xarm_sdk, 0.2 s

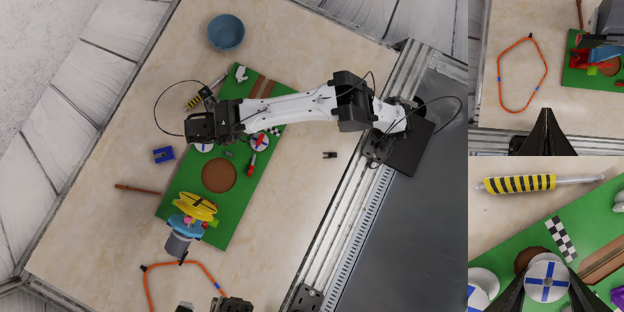R 429 -101 38, 18 -26 -95, -49 -86 15, 55. L 242 300 194, 41 -1 -91, 13 -99 7, 0. Camera 318 72 845, 6 -12 -99, -89 -46 0
right.set_servo_cartesian([428.6, -101.3, 37.9, 171.3, -16.4, -27.0])
right.set_gripper_position(501)
left.set_servo_cartesian([241.8, 299.9, 194.1, 175.7, -24.1, 9.2])
left.set_gripper_position(0)

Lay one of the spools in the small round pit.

right.set_servo_cartesian([439.4, -93.8, 48.9, 174.9, -18.3, -28.0])
right.set_gripper_position(121)
left.set_servo_cartesian([241.5, 299.9, 193.9, 175.7, -24.2, 9.2])
